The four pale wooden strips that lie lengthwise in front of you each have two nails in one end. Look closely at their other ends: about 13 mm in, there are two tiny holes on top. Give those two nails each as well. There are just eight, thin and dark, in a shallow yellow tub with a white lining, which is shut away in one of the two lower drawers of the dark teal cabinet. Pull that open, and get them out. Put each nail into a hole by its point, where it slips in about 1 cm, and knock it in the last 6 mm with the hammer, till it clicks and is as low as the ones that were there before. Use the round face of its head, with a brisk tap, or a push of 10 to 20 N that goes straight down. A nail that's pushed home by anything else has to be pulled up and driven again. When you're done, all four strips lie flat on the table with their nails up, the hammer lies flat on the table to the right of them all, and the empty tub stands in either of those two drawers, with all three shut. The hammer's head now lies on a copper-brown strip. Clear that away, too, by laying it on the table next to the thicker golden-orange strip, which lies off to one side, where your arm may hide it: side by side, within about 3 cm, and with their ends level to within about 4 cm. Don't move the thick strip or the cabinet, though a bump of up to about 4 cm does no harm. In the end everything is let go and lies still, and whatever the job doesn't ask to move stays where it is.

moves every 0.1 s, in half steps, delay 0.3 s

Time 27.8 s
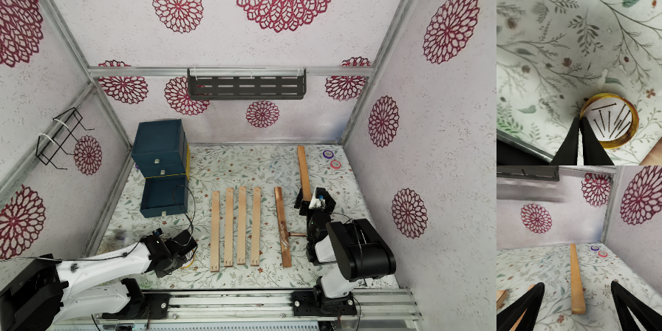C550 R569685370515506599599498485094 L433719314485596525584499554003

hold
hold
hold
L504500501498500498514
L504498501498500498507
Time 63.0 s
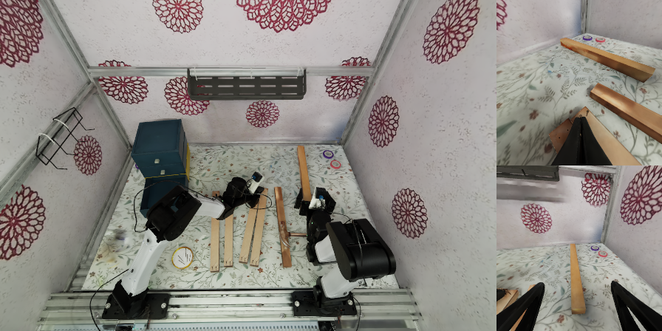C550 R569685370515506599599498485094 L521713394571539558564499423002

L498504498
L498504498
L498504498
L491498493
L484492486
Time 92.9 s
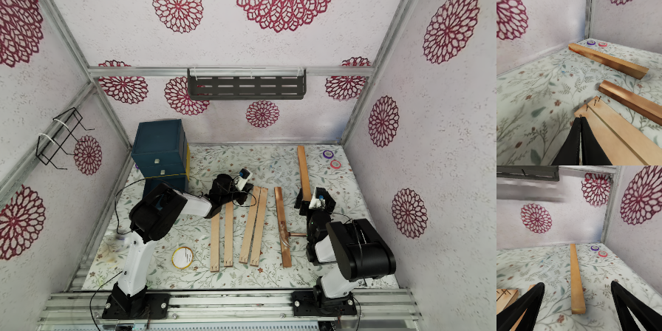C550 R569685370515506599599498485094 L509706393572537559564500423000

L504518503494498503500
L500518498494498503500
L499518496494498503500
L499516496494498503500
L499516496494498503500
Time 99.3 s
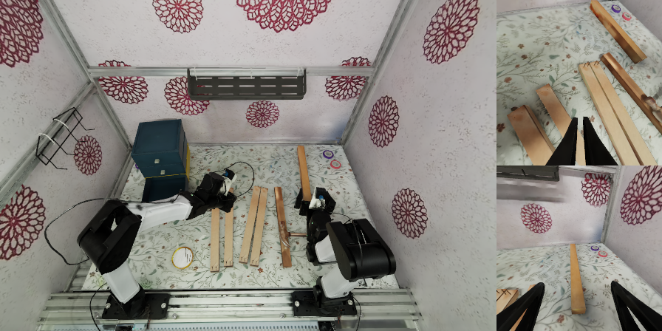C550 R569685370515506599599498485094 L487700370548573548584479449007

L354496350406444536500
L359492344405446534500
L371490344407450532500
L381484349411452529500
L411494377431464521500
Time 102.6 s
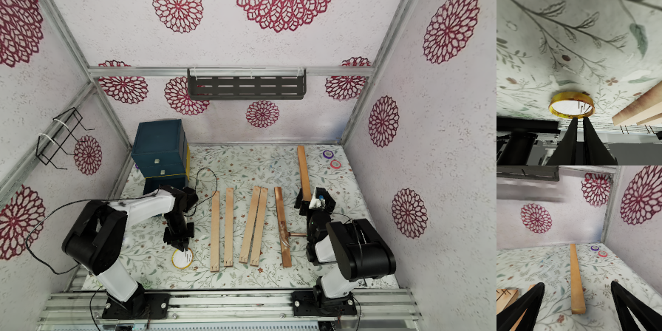C550 R569685370515506599599498485094 L443714322506594467598501522007

L499522504
L499524504
L499522504
L500518502
L500512502
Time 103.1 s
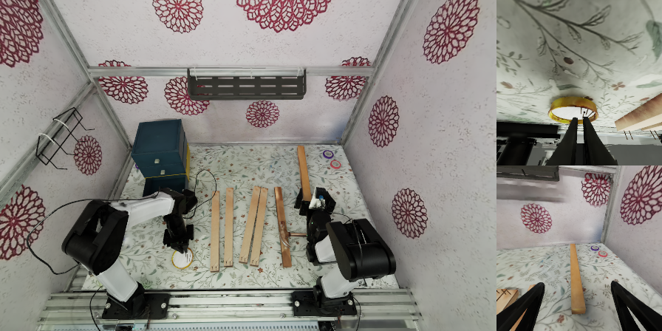C550 R569685370515506599599498485094 L443717321507594467598501522007

L500510502
L500508500
L500508500
L498508500
L498504500
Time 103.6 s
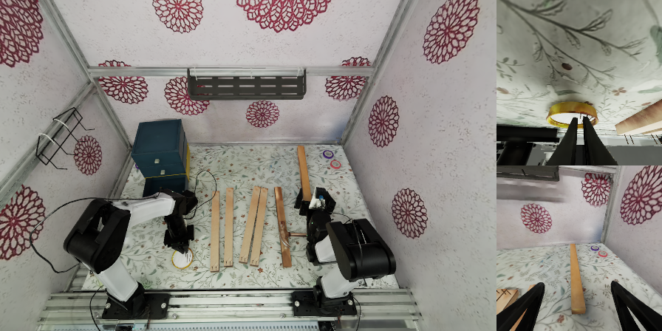C550 R569685370515506599599498485094 L443718322507594468598500522007

hold
hold
L500506500
L500512500
L500510500
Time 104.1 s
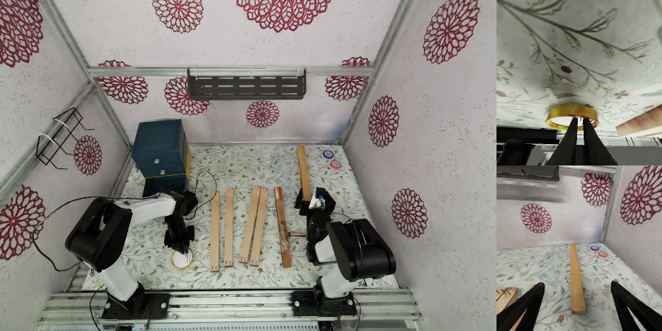C550 R569685370515506599599498485094 L443719322507594467597501522007

L500506500
L500504502
L500504502
L500504502
L500504502
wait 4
L500504502502502502494
L500504500502502502494
hold
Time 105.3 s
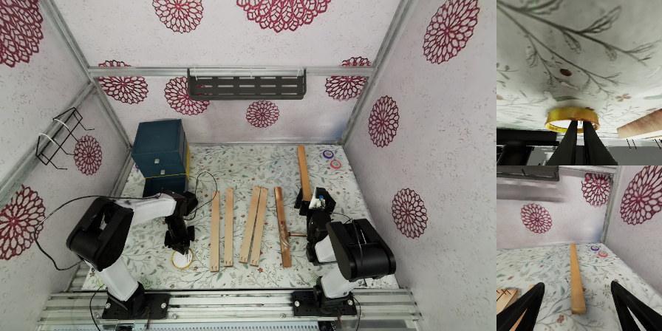C550 R569685370515506599599498485094 L443720322507594467598500522007

hold
L498504502
L498504502
L498504502
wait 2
L498478502
L500454502
L500426502504502501500
L501402506506502501500
L508396519523508497500
L512402528535514495500
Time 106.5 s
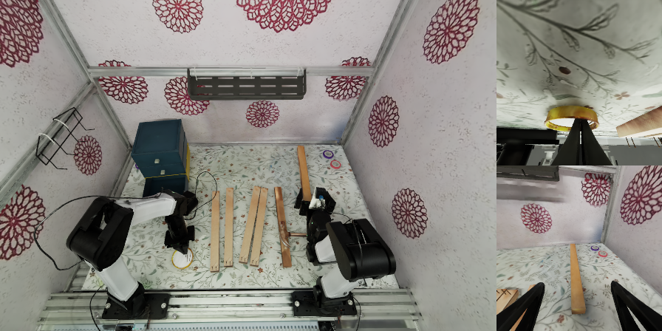C550 R569685370515506599599498485094 L443719322507594466598500522000

L522410547554524491500
L532412567570530487500
L541412588583534483500
L547412603594536478500
L550416609598536479500
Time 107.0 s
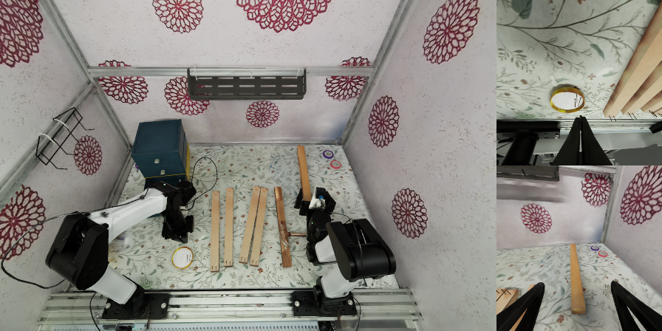C550 R569685370515506599599498485094 L446703329511599488599490512000

L552422612598538479500
L559426621602538477500
L564426627604538475500
L571428634609538472500
L576422643613538469500
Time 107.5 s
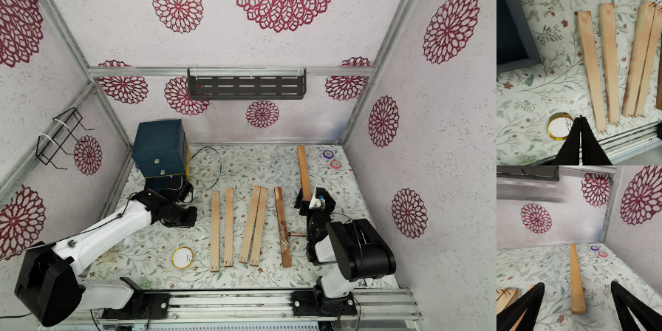C550 R569685370515506599599498485094 L453693344524593529597479486000

L579416648618540465500
L583412650620540463500
L579412632607538466500
L578406615601534469500
L565418587580526474500
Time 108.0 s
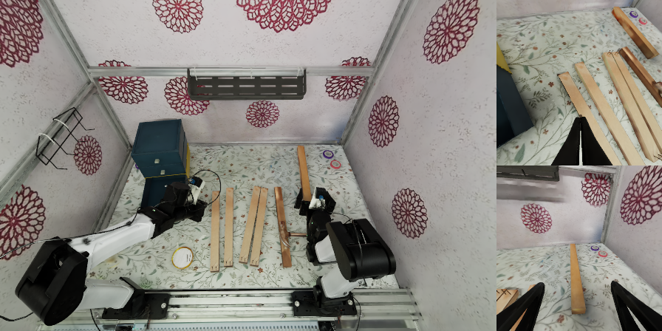C550 R569685370515506599599498485094 L463695364544566561588484455000

L554432564561520482500
L544454548542514487500
L539478543527510493500
L537494541519506496500
L537504539514506498500
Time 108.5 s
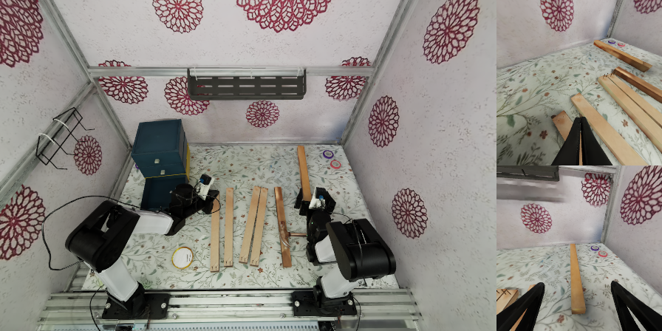C550 R569685370515506599599498485094 L472698380558540571579494438000

L534498535512504498500
L530490530512504498500
L529480528512504498500
L529480528512504498500
L525474523513502496500
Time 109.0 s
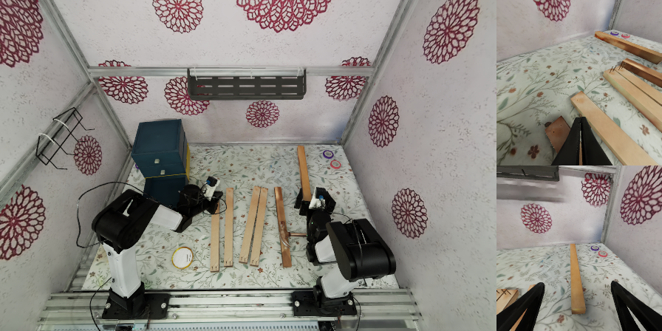C550 R569685370515506599599498485094 L475709385558543569578496437000

L522472517513502496500
L520464515513502496500
L520460515515502494500
L520460515515502494500
L520460515515502494500
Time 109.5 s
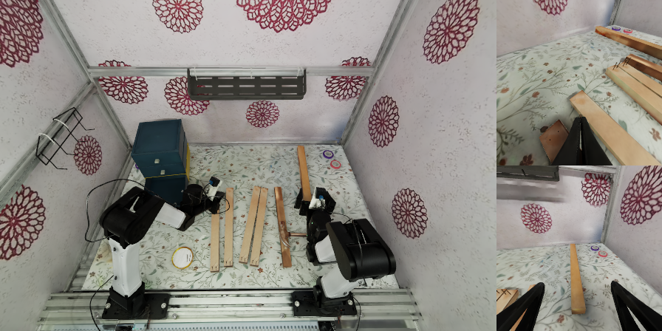C550 R569685370515506599599498485094 L476712386558544568577497436000

L516462514513502494500
L510470513511500495500
L505480509506500497500
L501488504
L502492500
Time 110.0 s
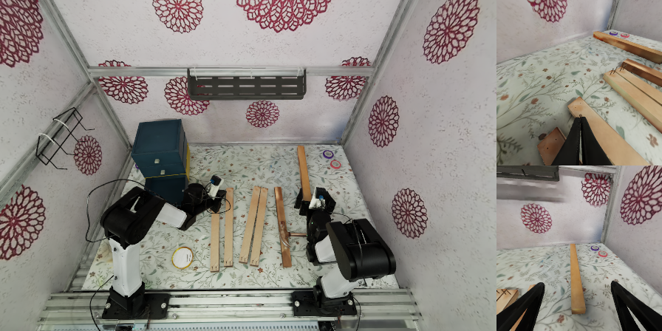C550 R569685370515506599599498485094 L478709388560541569576498435000

L500494500
L500496500
L500496500
L500496500
L500496500
L500496500
L500496500
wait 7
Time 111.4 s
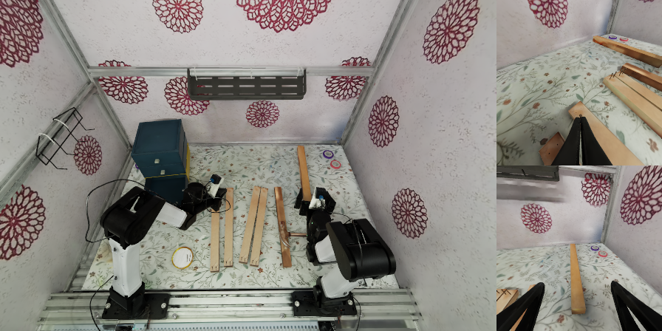C550 R569685370515506599599498485094 L479707388560538570576499435000

hold
L505506505
L511508510
L513508512
L513518512
L509530509494498503500
L509540507492498503500
L507546505489498505500
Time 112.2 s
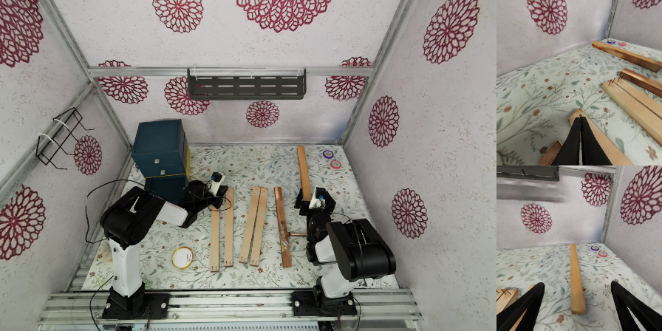C550 R569685370515506599599498485094 L481704390561535571576500435000

L505548505489500505500
L502544502489498505500
L498542500490498503500
L496542497490498503500
L497542496490500503500
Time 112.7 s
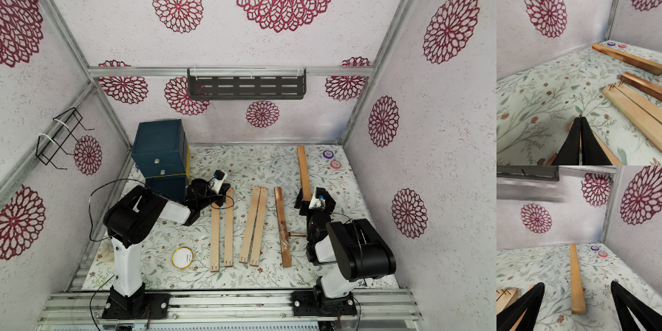C550 R569685370515506599599498485094 L483704392561534571576500435000

L497542496490500503500
L497542496490500503500
L496534497492498503500
L498520500
L498504502
hold
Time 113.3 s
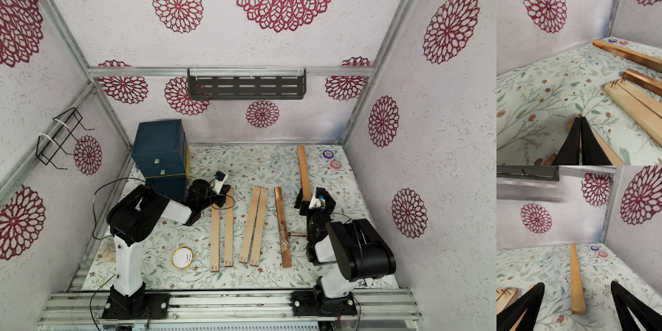C550 R569685370515506599599498485094 L483707392560537571576500435000

hold
hold
L502502502
L503502504
L505504507
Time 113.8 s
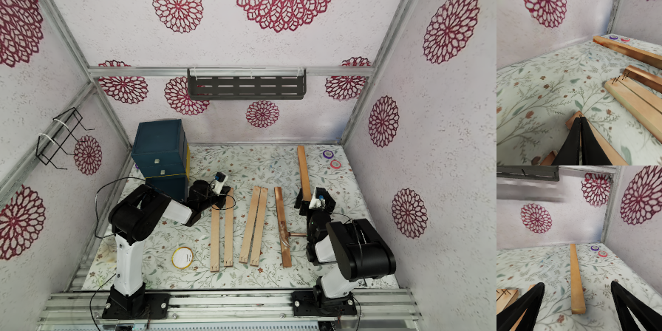C550 R569685370515506599599498485094 L483709392560538570576499435000

L505506505
L506508503
L506508501
L506510501
L504508499
L504510499
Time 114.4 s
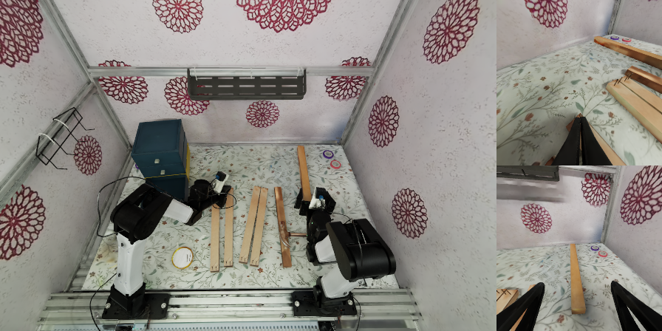C550 R569685370515506599599498485094 L483709394560538571577499436000

L504508499
L504514499
L503518496
L500500500
L500500500500500500500
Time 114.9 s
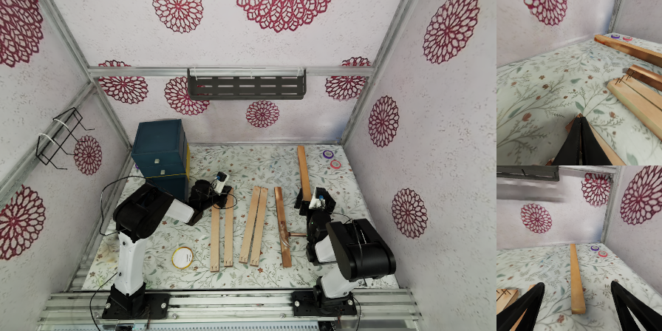C550 R569685370515506599599498485094 L484711394560538570577499436000

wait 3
L500504498
L500508498
L498510498
L498514498
L498516498
L498518498
L498518498
L498514498
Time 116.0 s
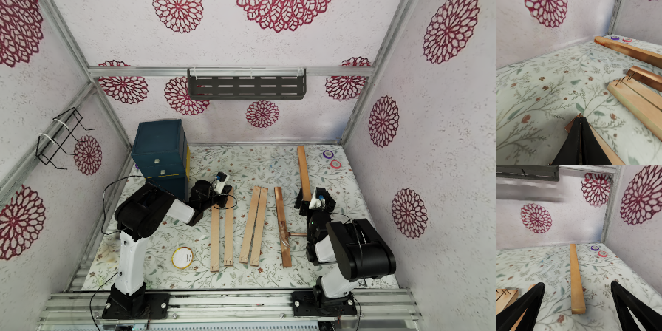C550 R569685370515506599599498485094 L484711394560537571577499436000

L500504500
hold
hold
L500502500502500500514
L500500500502500500508
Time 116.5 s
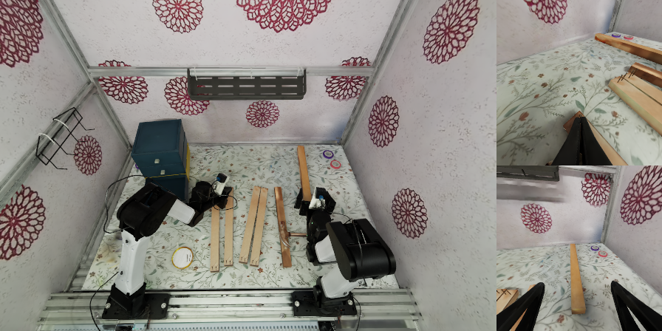C550 R569685370515506599599498485094 L484713394560538571577499436000

L500500500502500500505
hold
hold
hold
hold
L495494491
